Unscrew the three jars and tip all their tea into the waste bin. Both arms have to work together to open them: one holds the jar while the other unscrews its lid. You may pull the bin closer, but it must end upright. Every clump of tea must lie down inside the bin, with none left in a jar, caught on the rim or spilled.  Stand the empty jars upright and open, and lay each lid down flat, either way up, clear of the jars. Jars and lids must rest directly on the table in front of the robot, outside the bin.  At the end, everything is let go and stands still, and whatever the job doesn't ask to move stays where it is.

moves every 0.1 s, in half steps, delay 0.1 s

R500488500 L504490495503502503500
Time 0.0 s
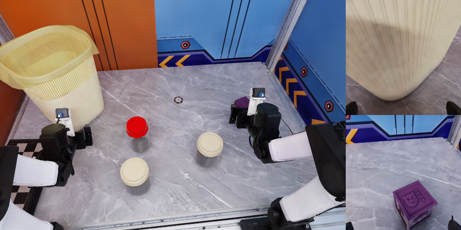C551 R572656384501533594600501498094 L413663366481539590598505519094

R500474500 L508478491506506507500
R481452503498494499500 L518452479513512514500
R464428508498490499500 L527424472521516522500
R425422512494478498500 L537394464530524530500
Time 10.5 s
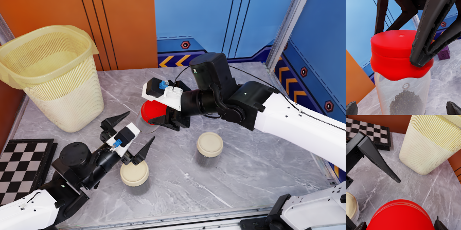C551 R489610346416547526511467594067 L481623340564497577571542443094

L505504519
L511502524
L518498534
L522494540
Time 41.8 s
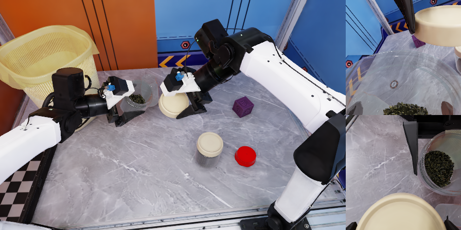C551 R500614354428569493460466585085 L478621362586526544533538414083

R584614655477648482490 L425330559567480490490
R585584652487648494490 L404362557555472493490
R592566641495650507490 L397378552550470495490
R598554633500650515490 L396378549549468497490
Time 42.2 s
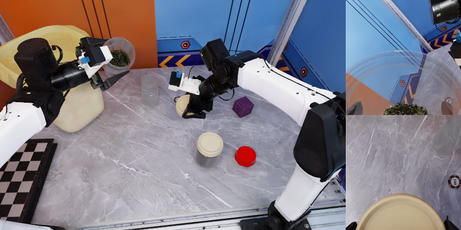C551 R516639374449583523526490596085 L466588373581499559544567440083

R598552616507640520490 L389390555546468500490
R594544605512630523490 L385402562542466503490
R575548589517604520490 L374428577538466508490
R559554575521582518490 L366450589533464510490
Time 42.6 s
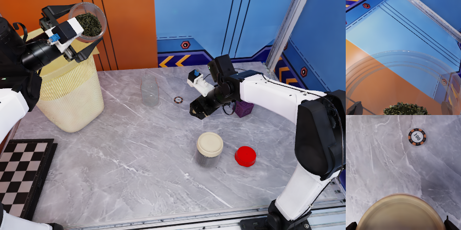C551 R529653384465584541573497568085 L452571379573485567550578463083

R538566560521556511490 L358474594531464513490
R526580546519538506490 L351488593528464516490
R518572540518524503490 L345496584527464518490
R515554537519518502490 L341496576526462520490
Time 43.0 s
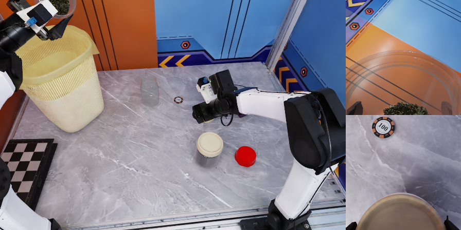C551 R535668387474582550590502544085 L428563395561476575549587488083

R512530538521516502490 L343500561529462523490
R513516536520514500490 L345504553529462528490
R515508530518514499490 L369508537535460539490
R517504527516512498490 L388512528539458551490
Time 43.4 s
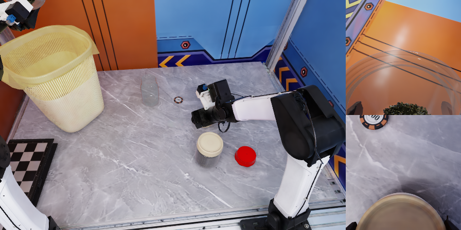C551 R535675389473581553590502543085 L404562404551471581537592510083

R517502520512512497490 L425510513549456569490
R518502519512512497490 L448504504555452585490
R519502517510512496514 L465502496561450596490
R519502517510512496510 L473502493565446602490
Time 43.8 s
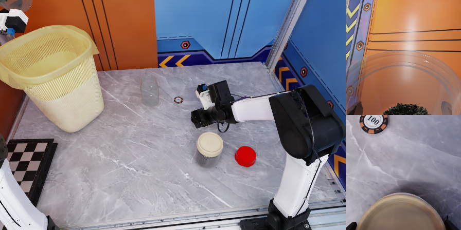C551 R534675390473579555590502543085 L395563405547468582508594532083

R520502515508512497509 L471508496560446593490
R520502515508512497500 L468516499553448584490
R519496510506512496500 L467526506539456562490
R517488507506510496500 L465532511527464544490
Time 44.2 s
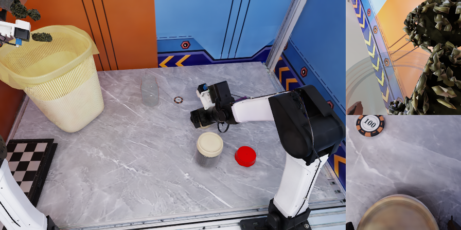C551 R535675391474578557591501541093 L395559402548463579453565559083

R513462499503506497500 L465536516512472523490
R513438490 L464536517503480508490
R514412482 L463540521496484498490
R513390480 L463538521492486492490
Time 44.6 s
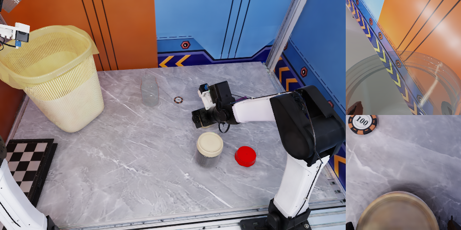C551 R537674390477579557592499539093 L395558401549461578437547562083

R512398481 L463538521491488492490
R511418485 L462540523489488489490
R509448489 L465534520489490489490
R508466492 L472524519491492490490
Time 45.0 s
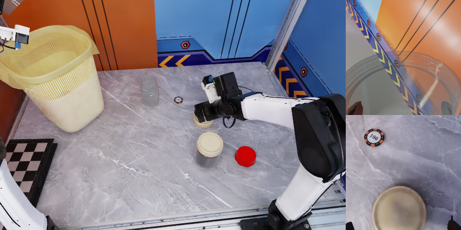C551 R538662387477577559592499538093 L394561401547463580436547560083

R505470498 L480516516495494491490
R503466503 L490508509498496495490
R502464505506502502500 L497502503
R501462507506502502500
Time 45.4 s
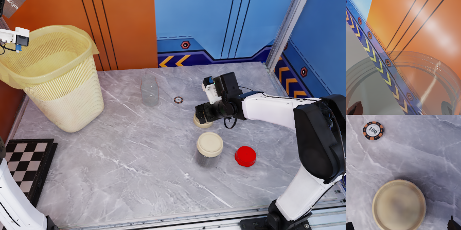C551 R539663386478579557592499538093 L391564403543464583436552556083

R499464506507502503500 L503494497
R498474506 L503494497
R499490502 L505496498
L505496498
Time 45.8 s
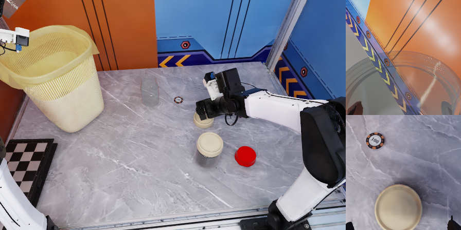C551 R539658387477577560593499537093 L390564404542463583436552556083

R500506500 L503496497
R500504500 L503496497
R500504500 L503496497
R500504500 L503496497
R500504500 L503496497
R500504500 L503496497
R500504500 L503496497
R500504500 L503496499
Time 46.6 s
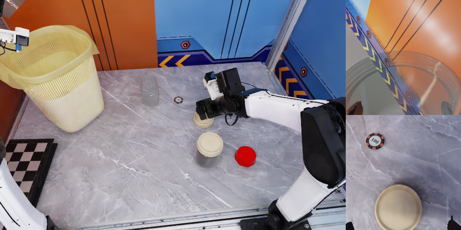C551 R539658387477577560593499537093 L390564403542463583436552556083

R500504500 L503498499
R500504500
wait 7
R500492500 L512496498496504490490
R500478500 L522494499491508481490
R497454486498498499500 L545490497481514459490
R495432472500496500500 L563488494471520440490
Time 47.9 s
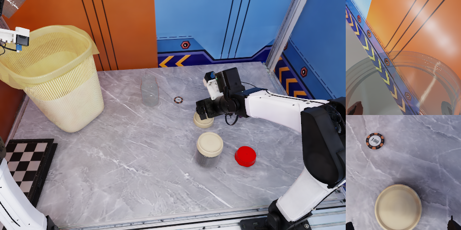C551 R539657387477577559593499537093 L391564403543463583437554556083

R494414437500490500500 L589480486460528415490
R493400405502486501500 L602466474454530400490
R492410371502480501500 L602466461449530389490
R495434343498476499500 L595474456445528385490
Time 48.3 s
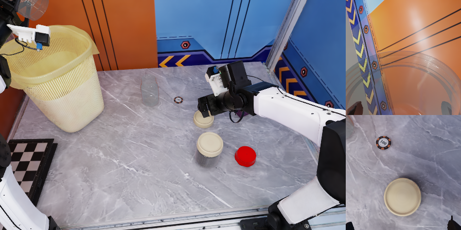C551 R538645380475576560592499540093 L407565403543466584474584548083

R508476323493474495500 L585496454440528381490
R519502317490472493500 L577518457436526379490
R525516335488474493500 L572540453433524376490
R528520353490476493500 L572552448431522377490
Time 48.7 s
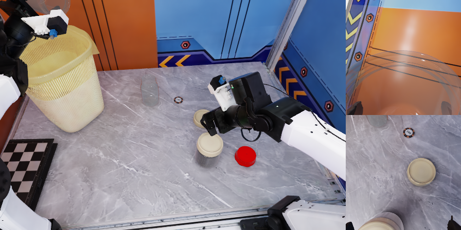C551 R538636356466574559586499551093 L424563396539468586530593521083

R523524390490482493500 L568560438433518378490
R520530413490484493500 L565564430434516380490
R514528447490490493500 L562576442440512392490
R510524467492494494500 L561586459446510403490
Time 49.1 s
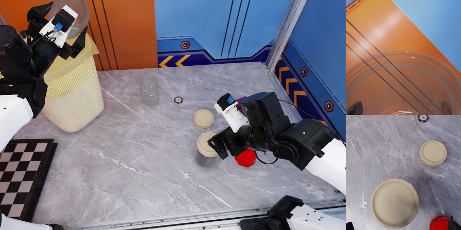C551 R541636341462575555582499558093 L438573387534479592576563486083

R505518478495494496500 L566604493454508424490
R502516481497494497500 L571618517462508440490
R501514483497494497500 L577622533472508458490
R501512483496496498500 L581624544482510471490
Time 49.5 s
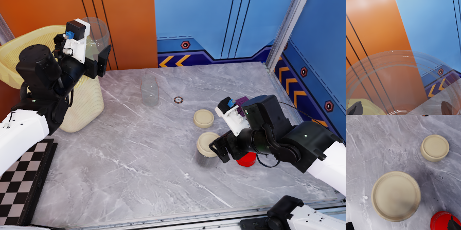C551 R542637339463576553581499558093 L451590386534491594591526469083

R503508488 L586622537488510477490
R501506492 L589610525495512481490
R500504496 L593598507500512480490
L592590498503512482490
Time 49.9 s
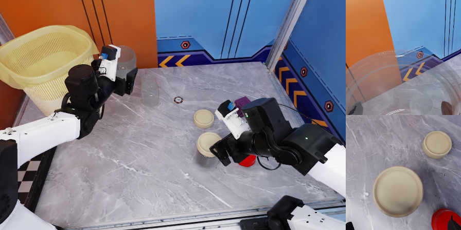C551 R542638338463577552581499559093 L466616392539504592591512461083

L591590485503512482490
L588592477502512481490
L581594467502512481490
L575594462502510481490
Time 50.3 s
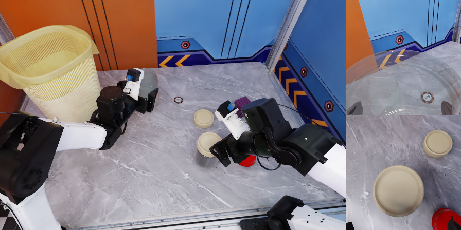C551 R542638337463577552580499559093 L480635391545508589589505455083

L557588463504508485490
L544582469506506485490
L522562479512504488490
L511548485514502488490
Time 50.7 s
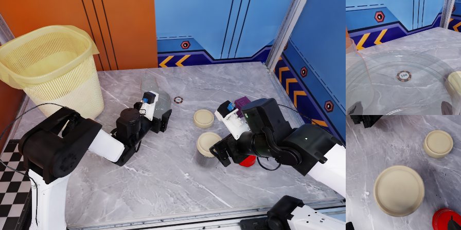C551 R542639337463577552580499560093 L492658386551513585586498449083

L500524489515500489490
L499506491515500489490
L499494491515500491490
L499496491511502494490
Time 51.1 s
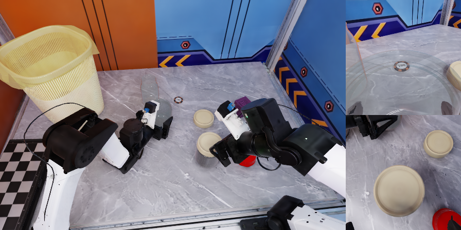C551 R542639337463577552580499560093 L492666385550509586586496450083

L499496491508502497490
L499496491505502498490
L501494492505502498490
L501496492
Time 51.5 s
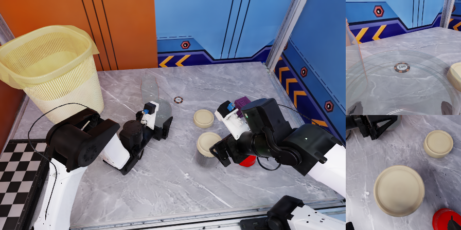C551 R542639337463577552580499560093 L492666385550507586586496450083

L501496492
L499496491
L499496491
L499496493
L501498494
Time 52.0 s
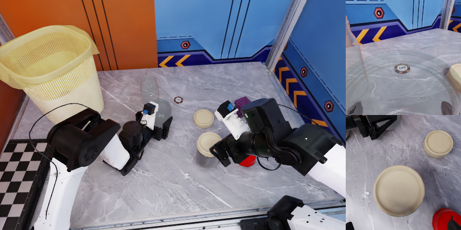C551 R542639337463577552580499560093 L492666385550506586586496450083

hold
hold
hold
hold
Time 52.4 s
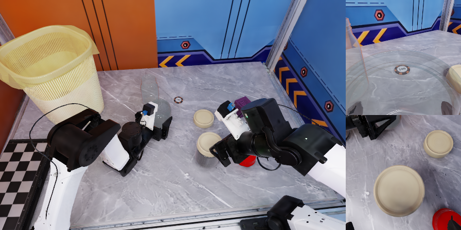C551 R542639337463577552580499560093 L492665385550504586586496450083

hold
L500502500500500500514
L500502500500500500511
L500502500500500500510
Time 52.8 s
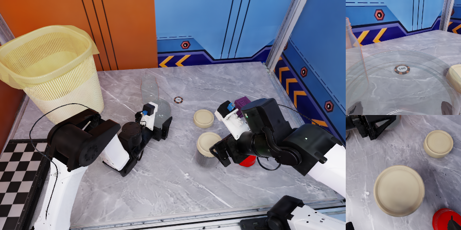C551 R542639337463577552580499560093 L492665384550505586586496450083

L500512500495500502500
L500522500491500505500
L500522500491500505500
L497516497491500505500
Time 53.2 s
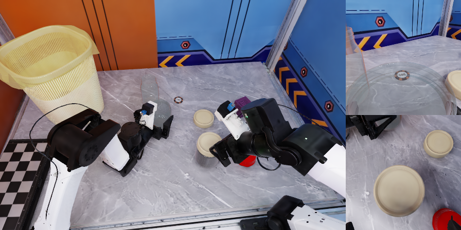C551 R542639337463577552580499560093 L492663385550500586586496450092

L495510491492500503500
R499508502 L490492483495500502500
R497518501 L485474474
R494536504 L480440465
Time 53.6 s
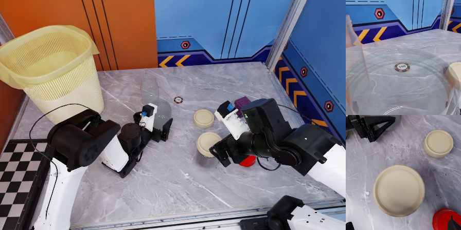C551 R542639337463577551580499560093 L491666383550506586586496450092

R488546508 L479406463
R481552518 L477382457505500498500
R475552528 L476376455
R469536541507502505500 L475380441504502506500
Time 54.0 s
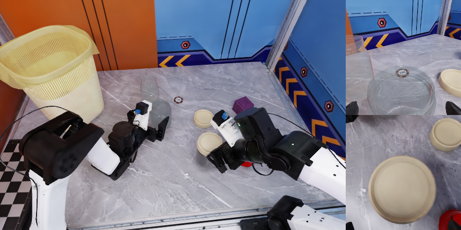C551 R540649337464580548579499561093 L488653377550504586586496450092

R464520548508504506500 L475390431505504513500
R465502550510504507500 L475414407509508524500
R470494546510504507500 L474430389513512531500
R480488537508504506500 L470456372519514541500
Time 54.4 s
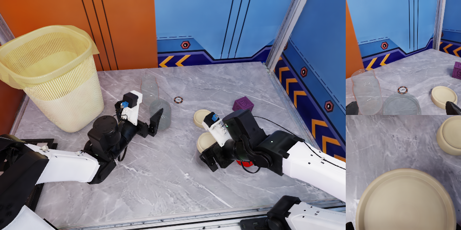C551 R536656342464580548579499562093 L483630365552497586586502448092

R485482530508504506500 L470470361525516548500
R490478524508504506500 L471490368527516549500
R491476520508504506500 L474506382526514546500
R494478519507504505500 L480522415518510540500
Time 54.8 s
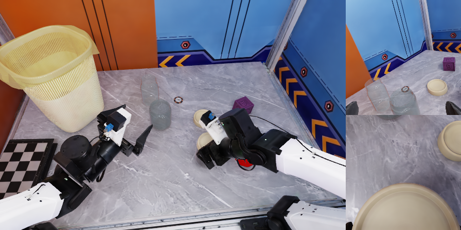C551 R534657344463579548579499562093 L478620343558492581580525445092

R496480515505504504500 L487534438512508533500
R496480515505504504500 L494534467502506525500
R496480514506504502500 L500532485498504519500
R496482514506504502500 L503522493497504512500
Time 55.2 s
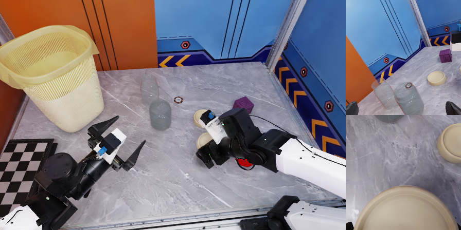C551 R534656344462579549579499562093 L475621334561493579574539445092

R498486510 L502516494499504508500
R501494507 L502510494
R503498503 L502508494
L502506494
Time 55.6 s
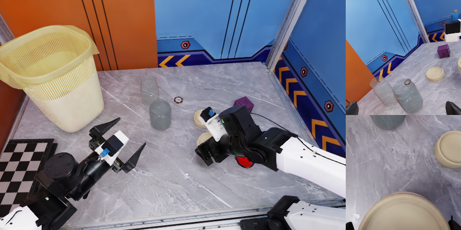C551 R533654346462577551579499561093 L475622334562496578572541445092

L500504496
hold
hold
hold
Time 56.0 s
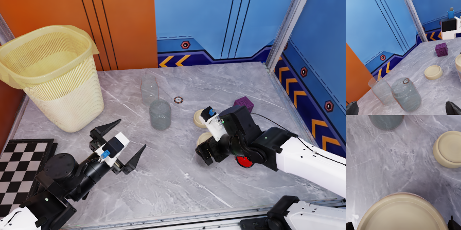C551 R534654346462577552580498560093 L476623333563497577571542443092

hold
hold
R498500499500500500460
R498500499500500500460
R500500500500500500460
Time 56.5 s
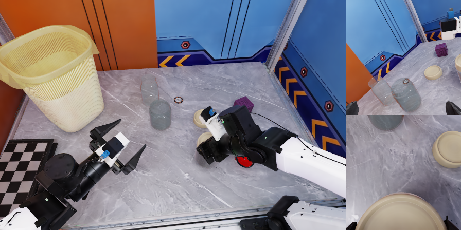C551 R534654346463577552580498560084 L476623333564497577571542443092

R500502500500500500460
R500500500500500500460
R498490499
R500480500
R487456501502492501490
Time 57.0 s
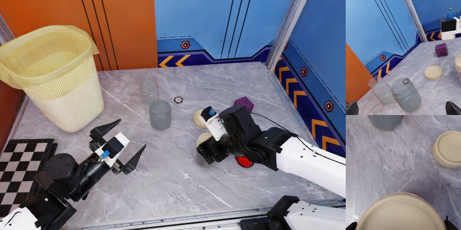C551 R534654346463577551580498560084 L476623333564497577571542443092

R472432505507484505490
R439402511518466510490
R412386512525450513490
R382380506532432516490
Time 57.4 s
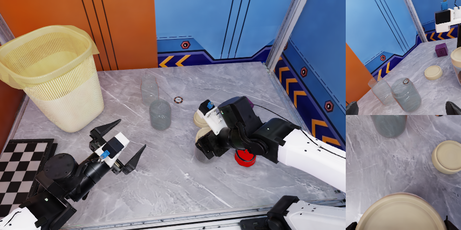C551 R532648347462577551578497562084 L476623333564497577571542443092

R365380501539420517490
R356378491544412519490 L504500506
R351368488551408524490 L507500509
R360366486554414527490 L512498518
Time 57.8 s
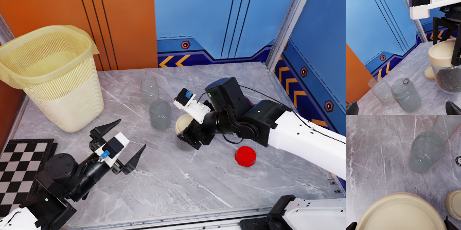C551 R512632349442570542550490586084 L476623333564497577571542443092

R373368483555420530490 L518492525
R401388482548436529490 L522484529
R423406482541448526490 L525468533508498492500
R449426487530466522490 L521454528511498489500
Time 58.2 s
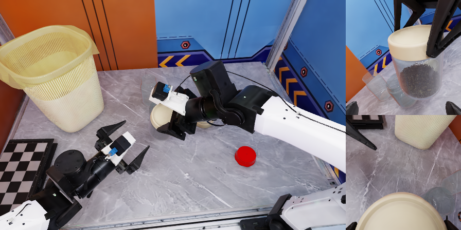C551 R496621348426559532523478595084 L477629336564503577569542441092

R465438491523476518490 L516448524513498490500
R475444493518484519490 L511450515513498490500
R478446495516486518490 L508458512510498491500
R478448495516488518490 L505464509508498492500
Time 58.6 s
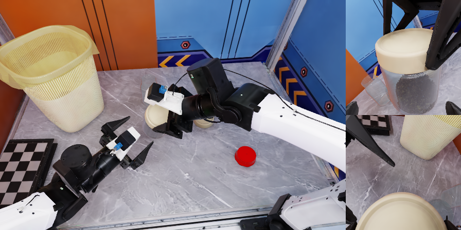C551 R493618347422556528514473595084 L480627339564502577569542441092

R478448495516488518490 L503468508507498494500
R479450498514490517490 L503470508507498494500
R486456498512492514490 L503470508507498494500
R491468501509496510490 L503472508507498494500
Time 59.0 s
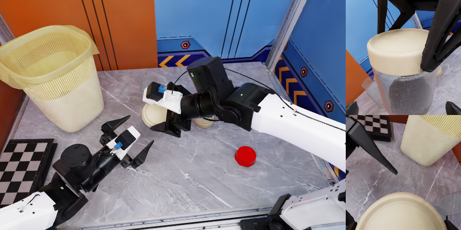C551 R490615347419552527512470595084 L480626339564500577570542442092

R498482499504498506490 L502484505
R503494499 L501494503
R505498498
R504500500
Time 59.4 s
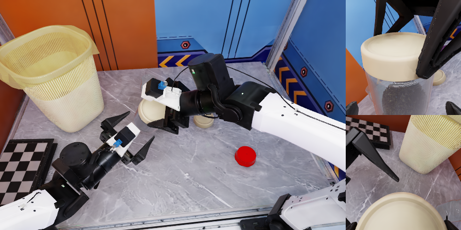C551 R489612347416548526511467594084 L481623340563497577571542444092

R504500500
R504500500
R504502500
R504504500
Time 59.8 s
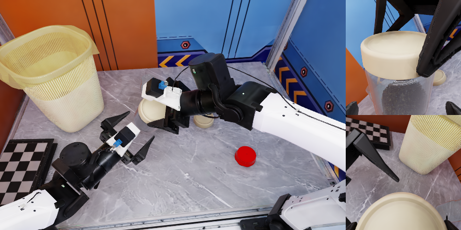C551 R489611346416547526511467594084 L481623340563497577571542444092

R503506499
R503508499
R500508500
R502508501 L499500506
R502508501 L500500511
R502508501 L507498520498500499500
R501508498 L513494525
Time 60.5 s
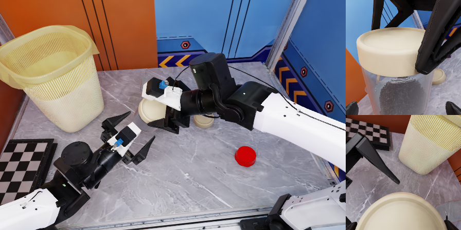C551 R489611346416547526511467594084 L481624341563498578571542443092

R501508498 L519490536500500496500
R502508501 L523488543
R502506501 L524488541
R502508501 L524486534
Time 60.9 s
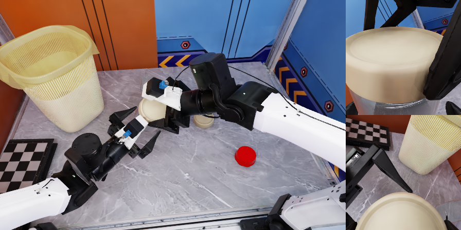C551 R489611346416547526511467594084 L485624346563499578571541443092

R501508498 L516486524
R500506500 L513488516
R500506500 L505492509
R502504501 L503494503
